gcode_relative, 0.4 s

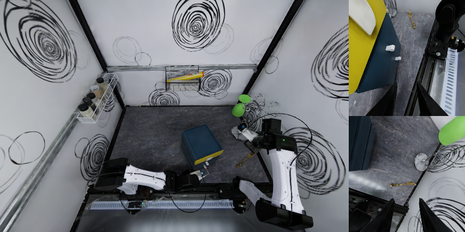R 200 -359 268, 46 -12 -88, 52 -77 38, 50. L 60 -66 118, 36 -67 -65, -92 -39 -12, 41. Camera -129 73 893, 65 -1 -76, -1 -100 0

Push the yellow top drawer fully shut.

T1 G91 G1 X0.0 Y0.0 Z0.0 A0.0 B0.0 C0.0 S50.0
T2 G91 G1 X9.7 Y41.5 Z19.8 A-2.9 B2.6 C-0.4 S23.5
